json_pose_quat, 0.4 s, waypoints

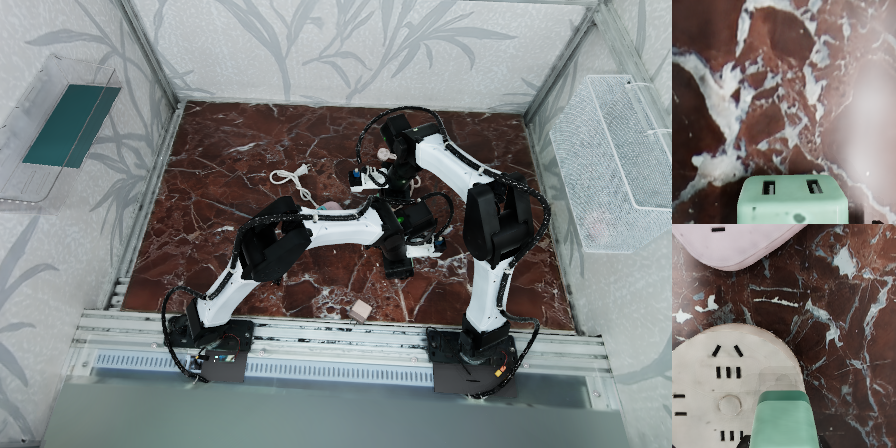R 349 -93 88, 0 24 -97, 100 6 2, 26. L 203 -146 21, 3 -30 -95, -99 -11 0, 75. Camera -173 9 922, 47 2 -88, 5 -100 1
{"right": {"position": [0.349, -0.093, 0.088], "rotation": [0.082, -0.679, -0.724, -0.090], "gripper": 0.026}, "left": {"position": [0.203, -0.146, 0.021], "rotation": [0.102, 0.737, -0.659, 0.113], "gripper": 0.075}}

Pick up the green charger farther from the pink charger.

{"right": {"position": [0.349, -0.093, 0.087], "rotation": [0.083, -0.680, -0.723, -0.089], "gripper": 0.000}, "left": {"position": [0.203, -0.145, 0.021], "rotation": [0.100, 0.738, -0.658, 0.112], "gripper": 0.072}}
